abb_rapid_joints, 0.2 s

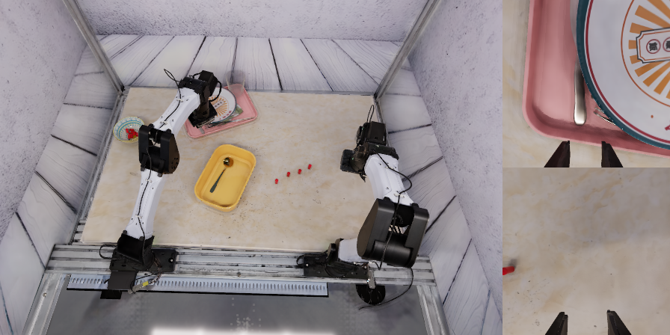R joints -11 80 55 -40 1 -1, 316 -369 121, 41 -8 -91, -19 -98 0, 29. L joints -18 150 143 -74 -9 -51, 519 169 61, 20 11 -97, 57 -82 3, 22. Camera -165 -37 951, 48 1 -87, 3 -100 1
T_ROB_R: MoveAbsJ [-11.0,80.4,55.1,-40.5,0.6,-0.9], vmax, fine, tool0;
T_ROB_R: g_MoveTo 28.8;
T_ROB_L: MoveAbsJ [-18.0,150.1,143.1,-74.0,-8.6,-51.2], vmax, fine, tool0;
T_ROB_L: g_MoveTo 22.3;

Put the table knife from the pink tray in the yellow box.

T_ROB_R: g_MoveTo 30.0;
T_ROB_L: MoveAbsJ [-17.2,152.7,141.7,-72.8,-7.3,-51.5], vmax, fine, tool0;
T_ROB_L: g_MoveTo 21.6;
